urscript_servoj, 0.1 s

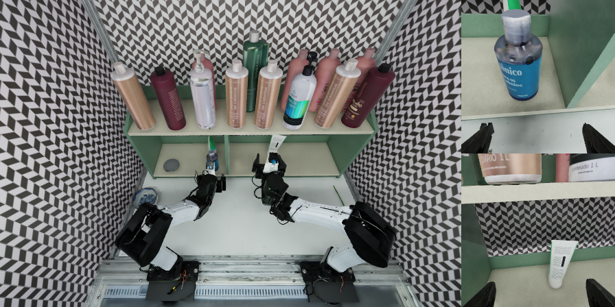R joints 49 89 47 46 55 -2, 372 -82 278, 100 -10 2, -10 -100 -1, 81. L joints -30 87 33 27 -21 -13, 382 156 120, 90 -10 -43, -8 -100 5, 86. Camera -110 65 899, 63 1 -78, 0 -100 -1
servoj([0.8615, 1.5534, 0.8232, 0.8034, 0.9575, -0.0368]) # right
rq_move(35) # right
servoj([-0.5227, 1.5174, 0.5807, 0.4705, -0.3672, -0.2290]) # left
rq_move(23) # left

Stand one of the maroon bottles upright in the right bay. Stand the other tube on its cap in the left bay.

servoj([0.7782, 1.4001, 0.7730, 0.6981, 0.8474, -0.0500]) # right
rq_move(33) # right
servoj([-0.6208, 1.5826, 0.6426, 0.5798, -0.4842, -0.2493]) # left
rq_move(24) # left
